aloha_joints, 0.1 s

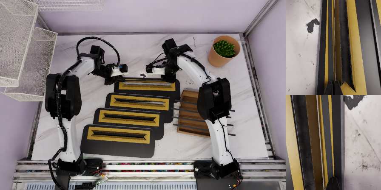R joints 22 143 121 -66 -14 -65, 438 -77 18, -4 24 -97, 100 -3 -5, 0. L joints -6 135 96 -48 44 83, 430 136 17, -3 -70 -71, -100 1 3, 0. Camera 40 24 863, 34 0 -94, 2 -100 0
[-0.101, 2.348, 1.674, -0.844, 0.770, 1.446, 0.00, 0.382, 2.487, 2.117, -1.145, -0.252, -1.134, 0.00]

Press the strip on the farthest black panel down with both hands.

[-0.109, 2.388, 1.668, -0.848, 0.738, 1.446, 0.00, 0.376, 2.475, 2.147, -1.161, -0.245, -1.140, 0.00]
